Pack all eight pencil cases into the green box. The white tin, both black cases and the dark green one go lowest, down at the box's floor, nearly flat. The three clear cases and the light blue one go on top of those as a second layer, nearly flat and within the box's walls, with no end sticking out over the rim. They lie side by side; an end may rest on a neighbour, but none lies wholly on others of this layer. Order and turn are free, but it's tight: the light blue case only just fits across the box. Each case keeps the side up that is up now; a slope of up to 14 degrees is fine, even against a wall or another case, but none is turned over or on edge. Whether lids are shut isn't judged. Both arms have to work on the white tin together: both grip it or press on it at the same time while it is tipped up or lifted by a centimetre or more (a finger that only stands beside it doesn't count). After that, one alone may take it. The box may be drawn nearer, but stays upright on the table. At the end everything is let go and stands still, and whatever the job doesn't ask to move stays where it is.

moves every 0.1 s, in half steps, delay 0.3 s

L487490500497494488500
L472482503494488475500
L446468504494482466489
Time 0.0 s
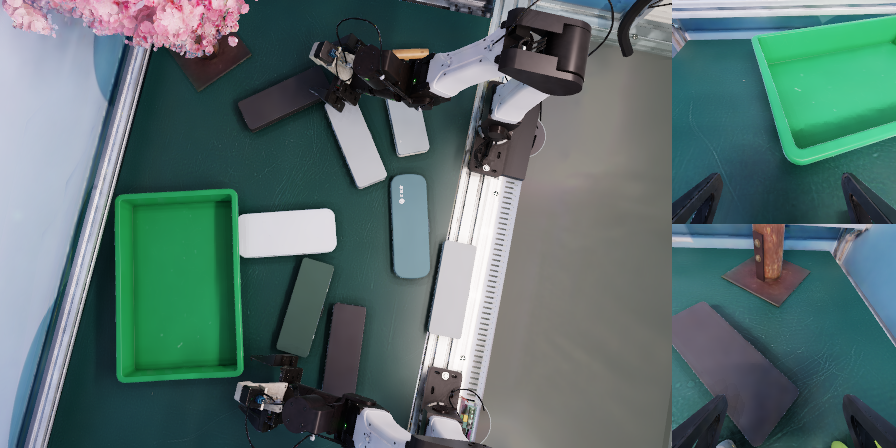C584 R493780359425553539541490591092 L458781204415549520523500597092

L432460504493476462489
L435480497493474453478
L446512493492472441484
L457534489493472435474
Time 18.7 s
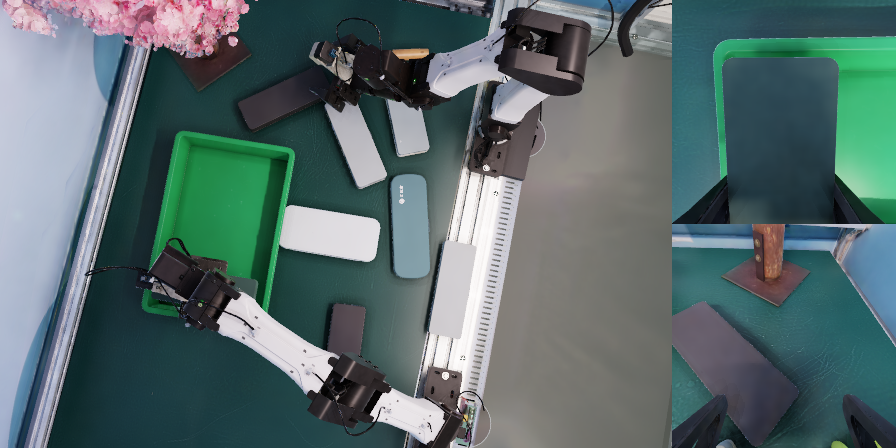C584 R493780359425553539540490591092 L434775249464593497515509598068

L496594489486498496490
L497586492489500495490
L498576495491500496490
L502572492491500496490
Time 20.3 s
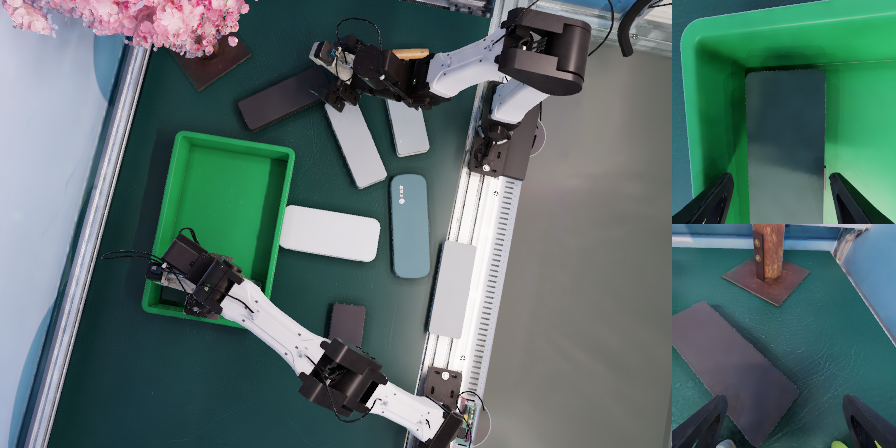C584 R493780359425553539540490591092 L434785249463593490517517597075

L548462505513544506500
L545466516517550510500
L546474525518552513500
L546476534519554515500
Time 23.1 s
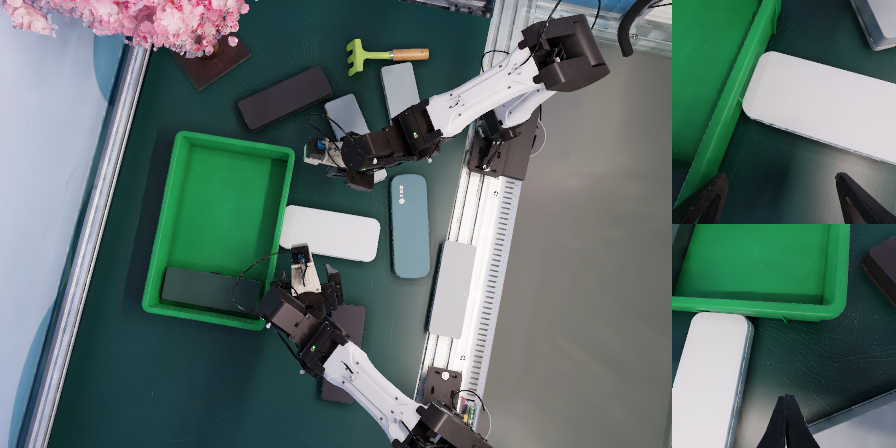C584 R498779302438578489505518598000 L488781258492579560599501511084

R505506474493496492500 L532496512513524495500
R506508477493496492500 L530498512513524495500
R505508474493494492500 L531502510512526492500
R505506474491494491500 L533506511511526490500
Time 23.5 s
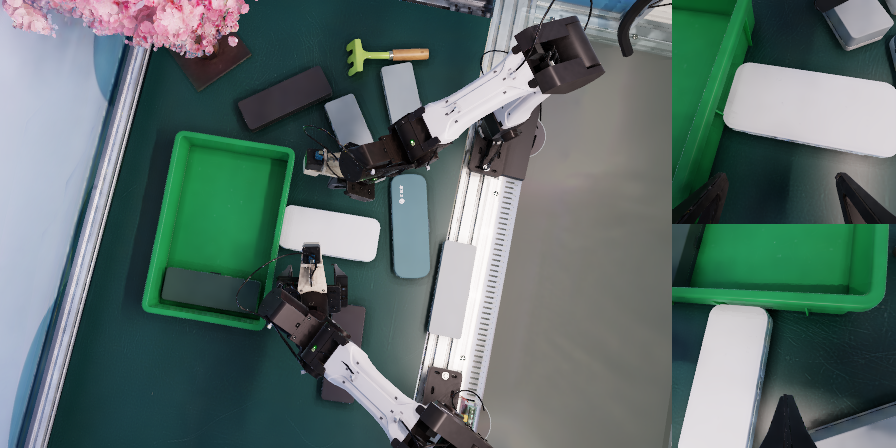C584 R499780297441579485503522598000 L491780259498577564600502501084

R504506473490494493500 L533512509509526489500
R503504475492494494500 L530512507508522488500
R503502479495496496500 L524508505508516488500
R500498485 L517502506507512490500
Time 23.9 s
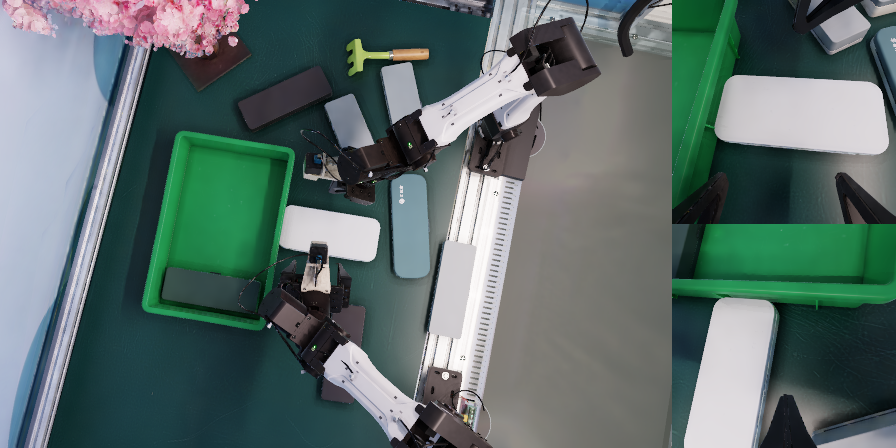C584 R499781295444581481502525597000 L493780260504575566599503490084

R500496487 L514500504507508490500
R501496489 L514500504505506489500
R500496491 L512502503505504489500
R500498491 L510500502505504489500
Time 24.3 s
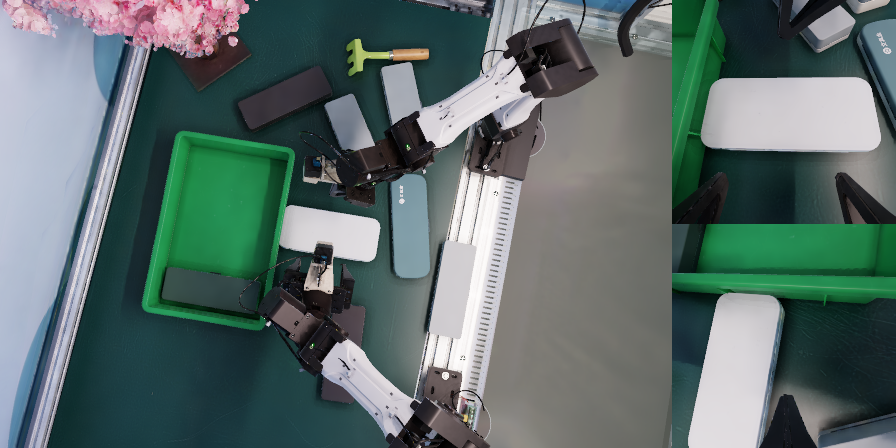C584 R500782294445581479502526597000 L495781260507574567599503485084

R502500496 L505498503503502493500
R503502499 L501496503
R504502502 L498494504
L498496504
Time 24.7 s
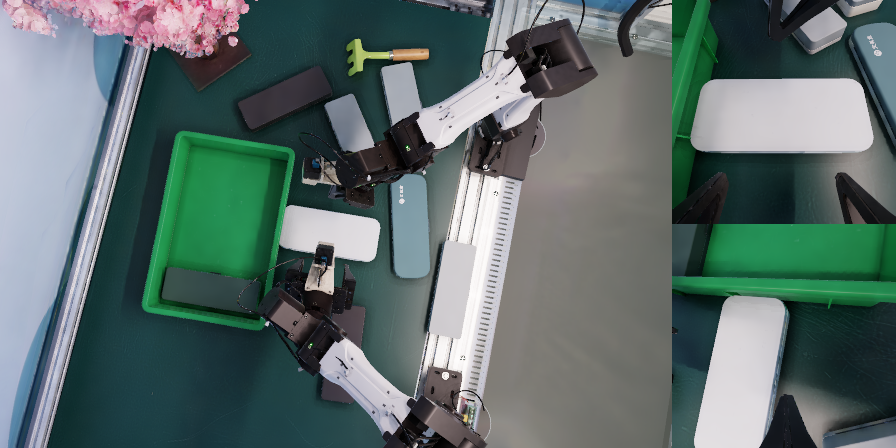C584 R499781292445581478501527596000 L496782260513573568599498484084

hold
hold
hold
R498512495498500504500 L495514502501498503500
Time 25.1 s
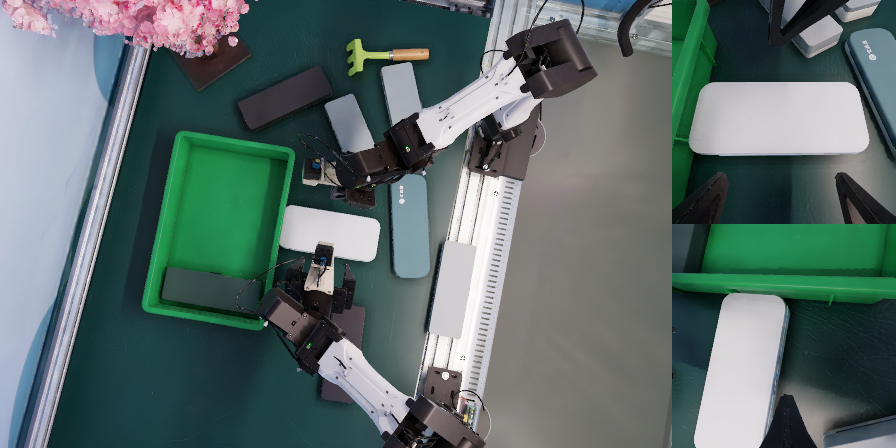C584 R500781293446581479501526596000 L496781261513572568599498483084

R494524489497500505500 L490528502502498505500
R497542488 L491548500
R502560492 L497564497
R507562499500502500500 L503568493498496499500
R505554503 L504560491498496499500
R500538500 L502544496
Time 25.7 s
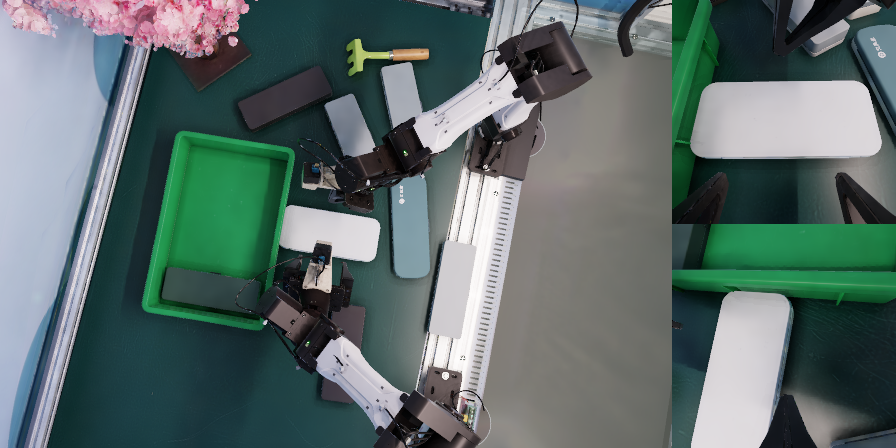C584 R500787291446581478500527596000 L495786262512572569599499483084

R496528498 L500534500
R493518486 L502526510
R493510477 L507520519
R494506475 L510516522
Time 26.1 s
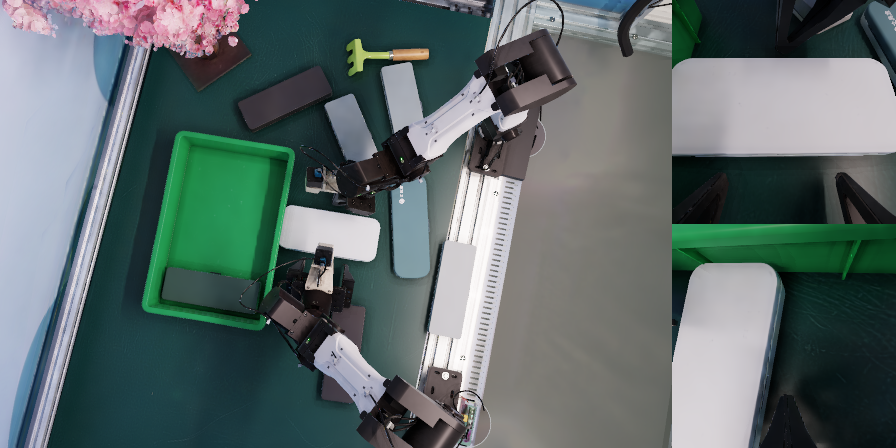C584 R501794291447582478501527596000 L496793261513572569599499483084

R490500478 L509512524
R486492483497502505500 L502506519497498501500
R485486480495500506500 L497498516501498503500
R501486478493498506500 L509494513
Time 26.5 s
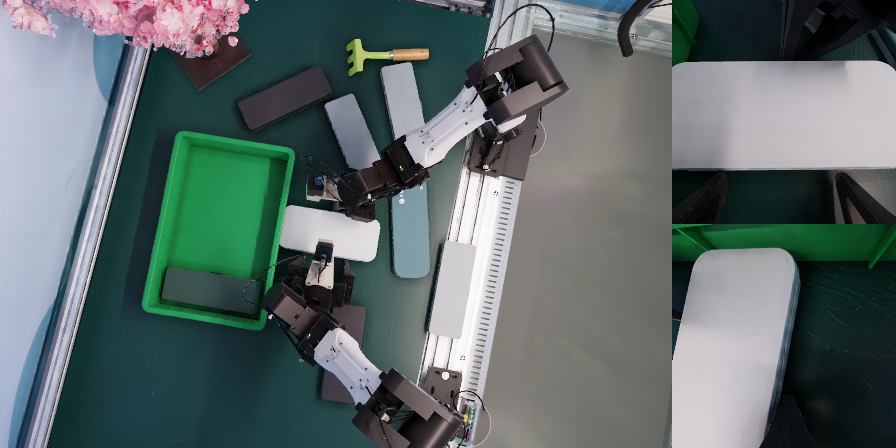C584 R501796287447582478500527596000 L497795264513571569599498483084

R513486477493496506500 L522494510
R515486476493496506500 L524494511
R522486475491494505500 L529492509
R525486474491494505500 L532490508
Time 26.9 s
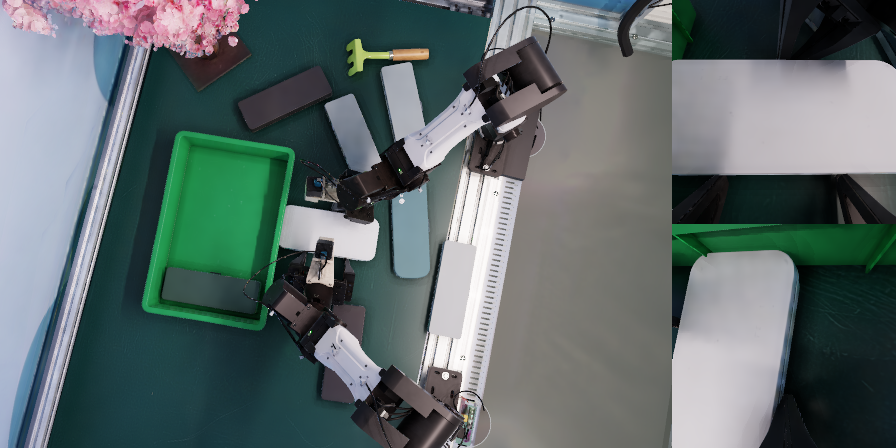C584 R500796287446582480503525597000 L497795264513572568599497484084

R526486472489494504500 L532490506
R523486473489494504500 L532490508
R518490480491496505500 L525492507
R516494485494498504500 L519496507502498501500
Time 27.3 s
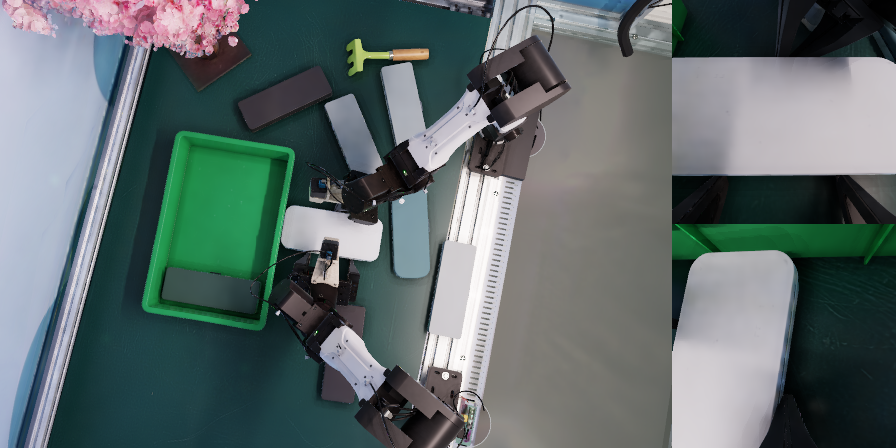C584 R503796287446582481502524597000 L500796264512572568599499484084

R512496488495498502500 L515498505
R510494487493498501500 L515496505
R511496485493496501500 L515498505
R511494485493496501500 L515496505
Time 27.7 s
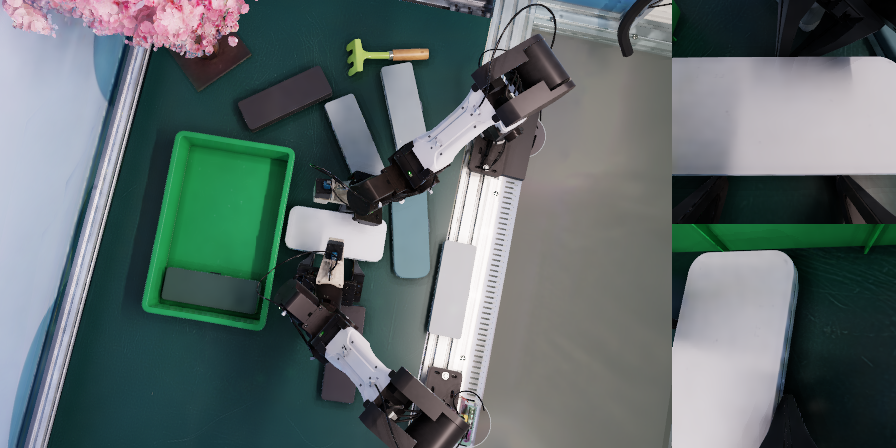C584 R504796287446582482503523597000 L501796264512572568599499484084

R511494485493496501500 L515496505
R511494485493496501500 L515496505
R509494484493496501500 L513496506
R505494485493496501500 L506496505
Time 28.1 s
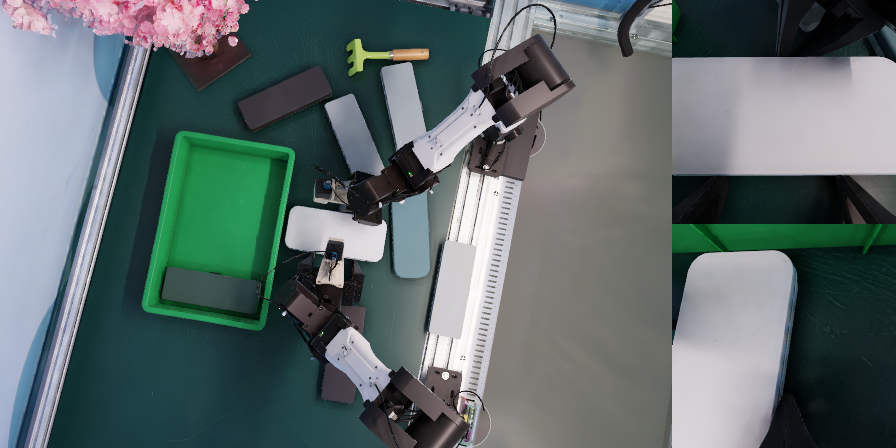C584 R504796287446582482503523597000 L501796264511572568599499484084

R502496486495496502500 L503496503
R500494485495496502500 L502496505
R500494487495496502500 L502496505
R498494486495496502500 L500496504
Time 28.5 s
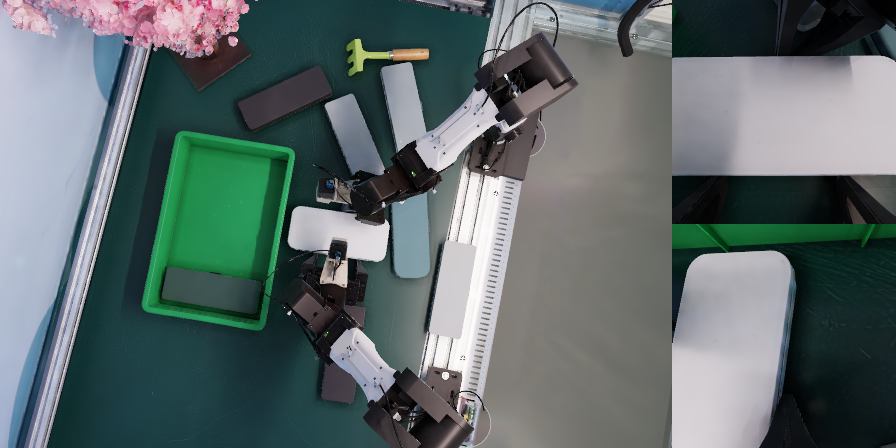C584 R506796287446582482503524597000 L502796264511573568599499485084

R498496486495496502500 L500496504
R500496487495496502500 L500496504
R500496487495496502500 L502496505
R498496486495496502500 L500496504
R498496486495496502500 L500496504
R498496486495496502500 L500496504
R496488474490492502500 L511490509504504495500
R493480462487486505500 L521484512508510493500
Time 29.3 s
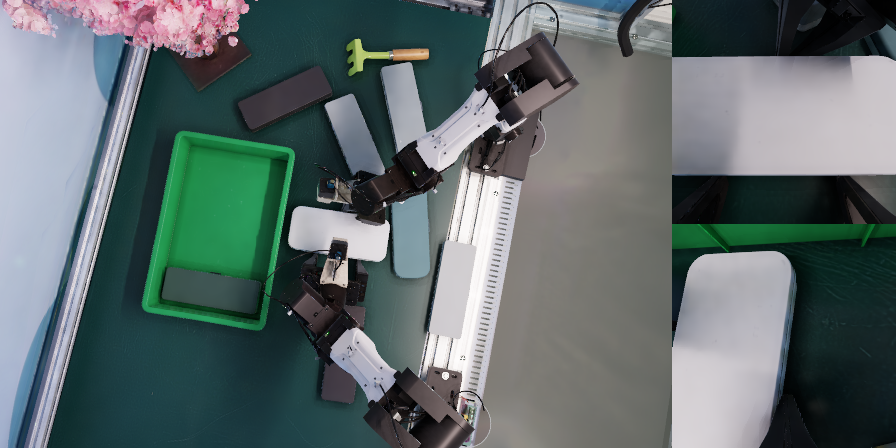C584 R506796287446582482503524597000 L503796264511573568599499485084

R494480471489490506500 L521482512510510493500
R494480480491494505500 L521478512511510494500
R495468473489494506500 L518470513513510495500
R492458465487496509500 L514462513514510498500
R488438468488498512500 L508440517519512502500
R481422469489500519500 L499420522523512508500
R476398476491502524500 L492398527528514515500
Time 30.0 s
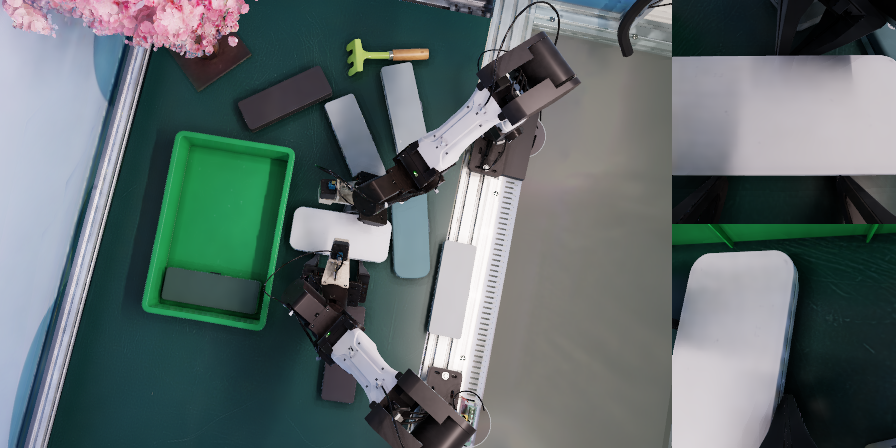C584 R507795286447582481502524597000 L504796263512573567599498484084

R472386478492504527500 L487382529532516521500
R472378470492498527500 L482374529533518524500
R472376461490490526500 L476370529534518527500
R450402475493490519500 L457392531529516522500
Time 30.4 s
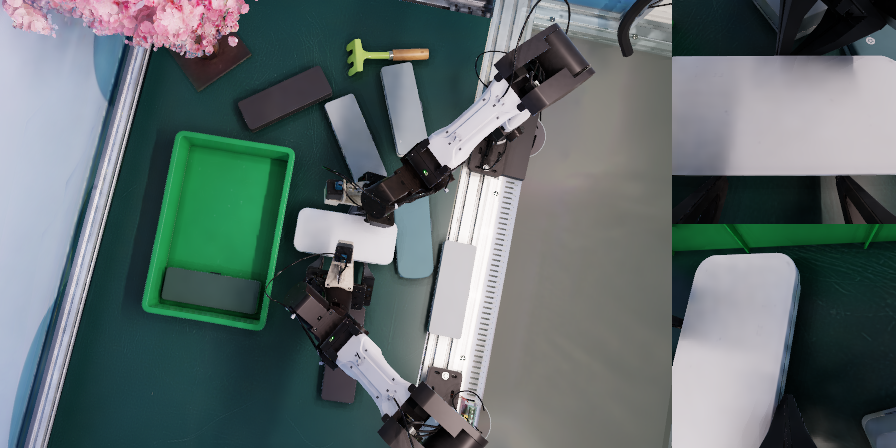C584 R509786284443580480501525597000 L506787262513571569599499483084

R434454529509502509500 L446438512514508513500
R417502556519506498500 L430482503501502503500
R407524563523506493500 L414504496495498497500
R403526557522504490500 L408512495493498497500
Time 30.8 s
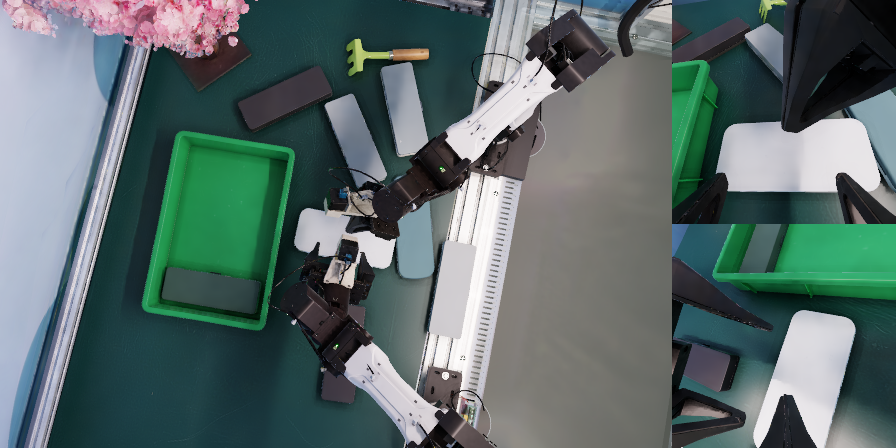C584 R505769274437569464489538592000 L503771268511561579597512477084

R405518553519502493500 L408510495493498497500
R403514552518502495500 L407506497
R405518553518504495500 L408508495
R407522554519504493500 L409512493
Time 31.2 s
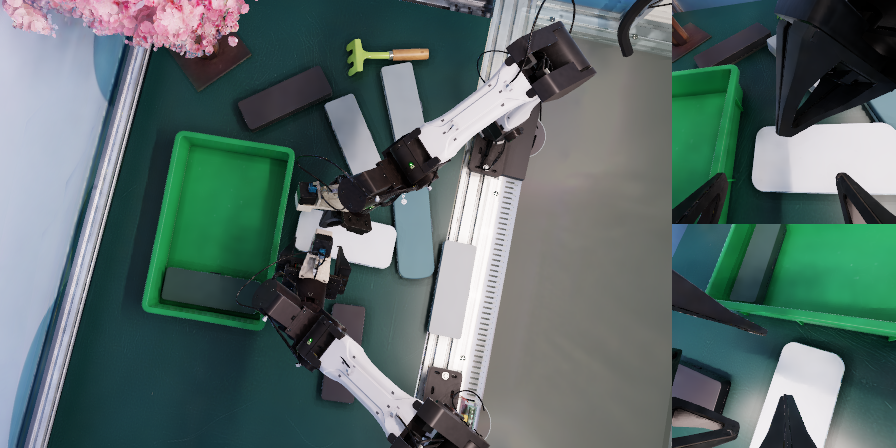C584 R491770277438571466490536593000 L490770270510561578598510480084

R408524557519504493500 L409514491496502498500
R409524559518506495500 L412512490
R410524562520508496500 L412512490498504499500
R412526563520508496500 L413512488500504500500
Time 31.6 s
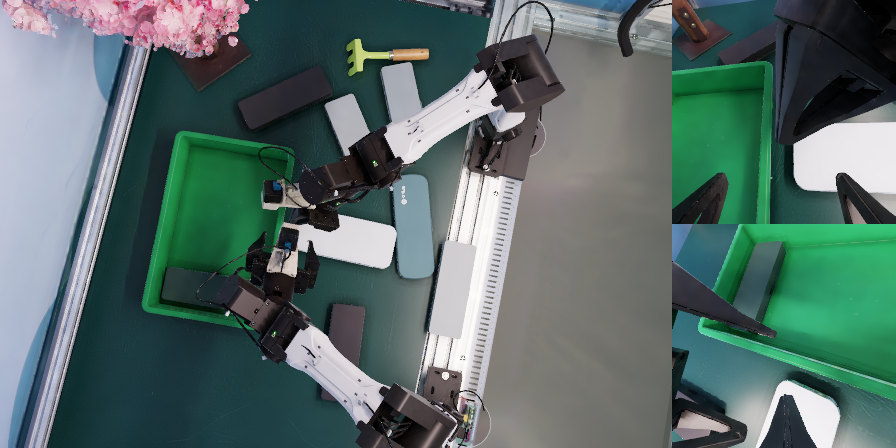C584 R477769278439571464487536593000 L475770273509562578598510481084

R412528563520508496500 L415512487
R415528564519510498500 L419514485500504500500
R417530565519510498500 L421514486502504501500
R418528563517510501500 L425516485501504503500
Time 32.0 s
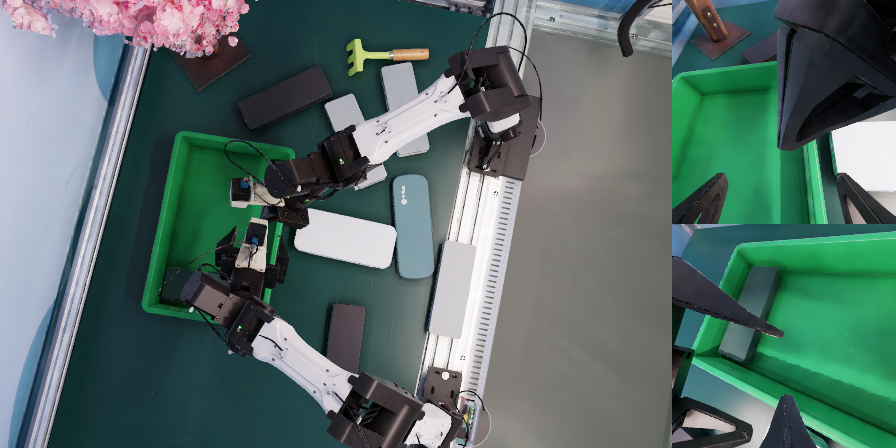C584 R463768279438570464486535593000 L462769275508561579598511481084

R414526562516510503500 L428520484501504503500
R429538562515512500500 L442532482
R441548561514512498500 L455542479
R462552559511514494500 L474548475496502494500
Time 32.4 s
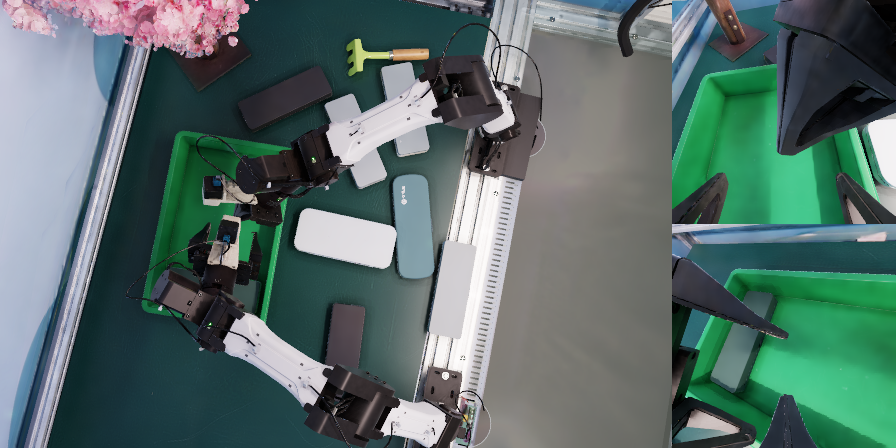C584 R451767280436568464484534593000 L450769277507559581597514481084

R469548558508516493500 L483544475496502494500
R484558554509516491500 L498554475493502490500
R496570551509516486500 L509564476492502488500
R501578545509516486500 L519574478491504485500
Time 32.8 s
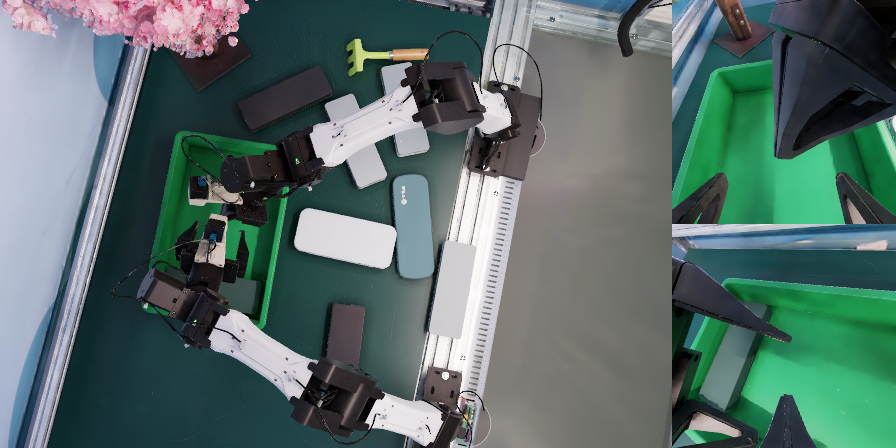C584 R447771280436568464484534593000 L446773277508559580597513480084

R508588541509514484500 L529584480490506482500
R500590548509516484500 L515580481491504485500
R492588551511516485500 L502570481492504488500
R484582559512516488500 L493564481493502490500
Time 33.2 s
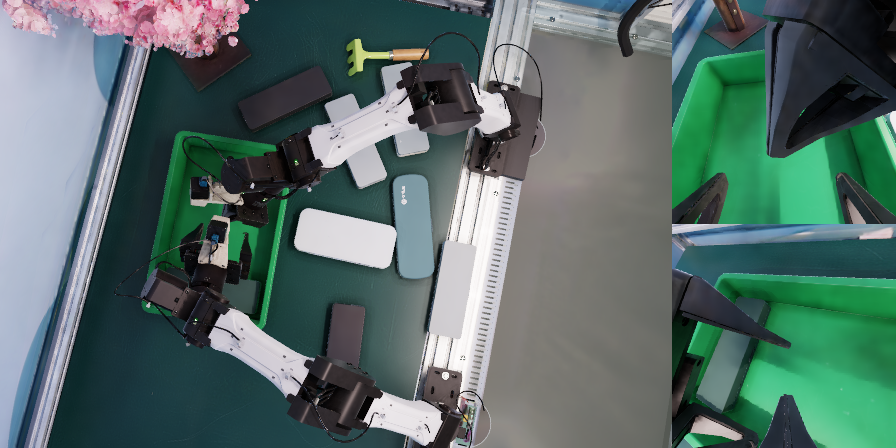C584 R448775280438569463486537592000 L448778277511561579598508480084

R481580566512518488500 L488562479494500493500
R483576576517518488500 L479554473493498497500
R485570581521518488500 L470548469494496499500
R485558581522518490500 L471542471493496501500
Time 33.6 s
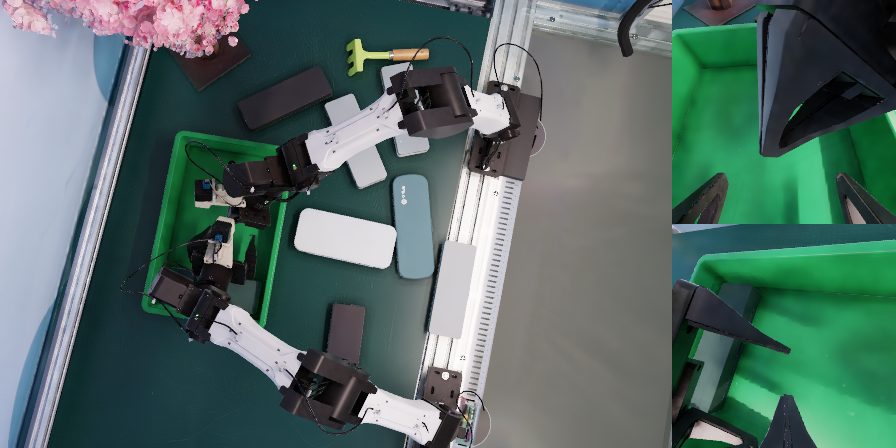C584 R448783280440571463489538592000 L450786276515562577598502479084

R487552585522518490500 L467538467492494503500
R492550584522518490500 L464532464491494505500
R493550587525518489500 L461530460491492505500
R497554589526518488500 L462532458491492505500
